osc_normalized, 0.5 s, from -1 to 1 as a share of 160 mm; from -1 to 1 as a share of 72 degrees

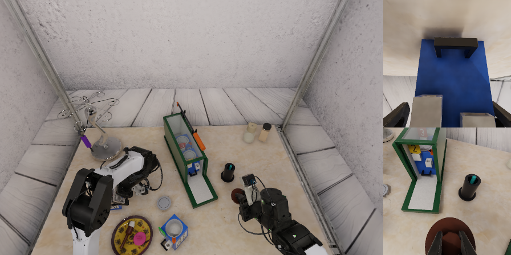R 257 -199 162, 77 32 -54, 38 -92 0, 20. L 321 291 81, -7 72 -69, -99 -12 -3, 94. Camera -75 5 863, 69 -4 -72, -4 -100 2

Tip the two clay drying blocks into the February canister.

[0.000, 0.000, 0.000, 0.000, 0.000, 0.000, 1.00, -0.001, -0.001, 0.001, 0.000, -0.002, 0.001, -0.91]
